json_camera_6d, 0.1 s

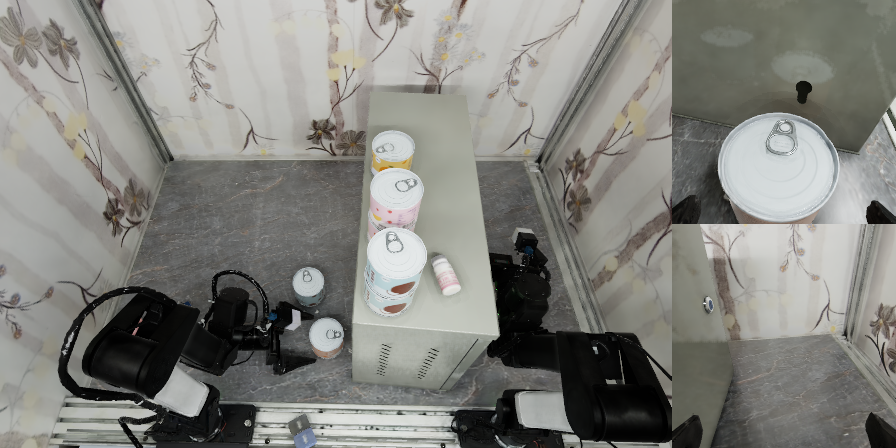R 371 39 885, 15 -77 62, 99 12 -8, 94. L -61 252 884, 95 11 28, 8 79 -61, 93. Camera 926, -2 -56 -83
{"right": {"position": [0.371, 0.039, 0.885], "rotation": [0.015, -0.622, -0.783, 0.989, 0.123, -0.079], "gripper": 0.094}, "left": {"position": [-0.061, 0.252, 0.884], "rotation": [0.287, -0.601, -0.746, 0.081, 0.791, -0.606], "gripper": 0.093}}

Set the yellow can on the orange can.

{"right": {"position": [0.371, 0.039, 0.885], "rotation": [0.016, -0.621, -0.783, 0.989, 0.122, -0.077], "gripper": 0.094}, "left": {"position": [-0.052, 0.246, 0.893], "rotation": [0.279, -0.570, -0.773, 0.113, 0.819, -0.563], "gripper": 0.094}}
